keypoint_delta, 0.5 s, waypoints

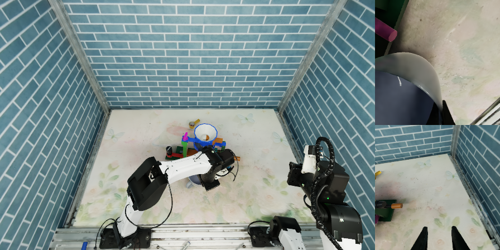R 400 612 317, 16 52 84, 98 0 -19, 30. L 90 822 332, 0 100 5, 41 5 -91, 5. Camera 903, 1 77 64, 100 -1 0

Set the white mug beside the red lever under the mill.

R500500500496500501505500499 L500499500509501484493499518
